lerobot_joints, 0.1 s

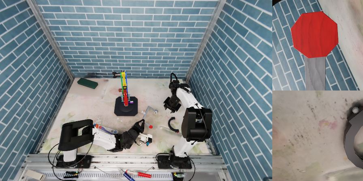R joints -2 95 76 -69 -4 37, 304 -302 120, 3 7 -100, -63 -77 -7, 37. L joints -77 110 45 50 -45 100, 214 -113 126, 84 -52 -18, 4 39 -92, 12. Camera -151 -63 861, 65 -1 -76, 0 -100 1
{"right_j1.pos": -1.8, "right_j2.pos": 95.5, "right_j3.pos": 76.4, "right_j4.pos": -69.2, "right_j5.pos": -3.8, "right_j6.pos": 37.3, "right_grip.pos": 40, "left_j1.pos": -77.2, "left_j2.pos": 109.6, "left_j3.pos": 44.6, "left_j4.pos": 50.1, "left_j5.pos": -44.8, "left_j6.pos": 100.5, "left_grip.pos": 13}

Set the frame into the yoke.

{"right_j1.pos": -3.4, "right_j2.pos": 93.6, "right_j3.pos": 73.4, "right_j4.pos": -68.5, "right_j5.pos": -1.3, "right_j6.pos": 36.3, "right_grip.pos": 41, "left_j1.pos": -77.2, "left_j2.pos": 109.6, "left_j3.pos": 44.6, "left_j4.pos": 50.1, "left_j5.pos": -44.8, "left_j6.pos": 100.5, "left_grip.pos": 0}
